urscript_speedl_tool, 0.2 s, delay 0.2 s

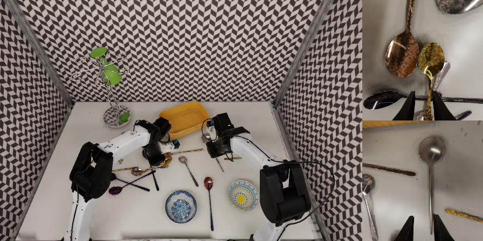R 144 807 476, -13 93 34, 94 0 35, 27. L -113 859 450, 2 100 2, 45 1 -89, 24. Camera 889, 0 78 62, 100 0 0

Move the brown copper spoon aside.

speedl(in_tool([0.000, 0.000, 0.000, 0.00, 0.00, 0.00]), a=5) # right
rq_move(180) # right
speedl(in_tool([0.000, -0.005, 0.003, -0.01, -0.02, -0.01]), a=5) # left
rq_move(194) # left
